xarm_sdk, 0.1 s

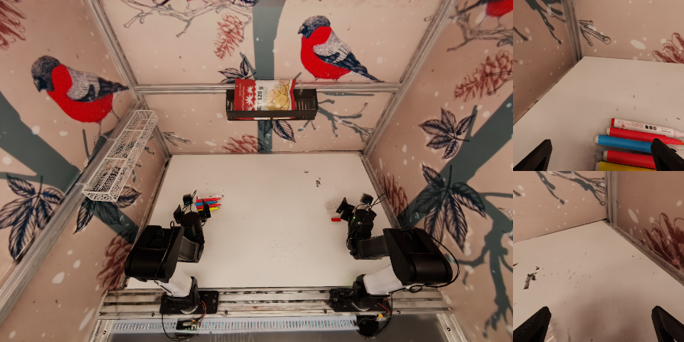R 346 -370 91, 89 -37 -26, -40 -91 -7, 92. L 351 345 94, 92 32 -23, 32 -95 -6, 92. Camera -118 64 881, 64 0 -77, -1 -100 0
right.set_servo_cartesian([345.7, -370.4, 90.9, -164.5, -74.2, -38.5])
right.set_gripper_position(850)
left.set_servo_cartesian([350.6, 345.1, 94.2, -165.9, -76.4, 4.9])
left.set_gripper_position(850)

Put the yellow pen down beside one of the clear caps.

right.set_servo_cartesian([347.7, -368.8, 90.7, -165.3, -73.8, -36.4])
left.set_servo_cartesian([351.4, 344.4, 93.3, -167.0, -75.5, 4.6])
